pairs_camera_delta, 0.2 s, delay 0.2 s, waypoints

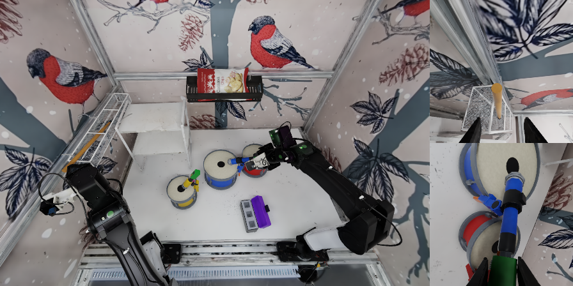R 193 70 782, -37 18 91, -38 -92 2, 30. L -449 95 560, -84 -33 44, -1 -79 -62, 43. Camera 879, 0 -65 -76

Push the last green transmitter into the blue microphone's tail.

R: position x=-2 y=-12 z=-9 rotation rx=+3.1 ry=-2.4 rz=+2.1 grip=-30 | L: position x=+0 y=+1 z=+0 rotation rx=-0.3 ry=+0.2 rz=-0.1 grip=-1
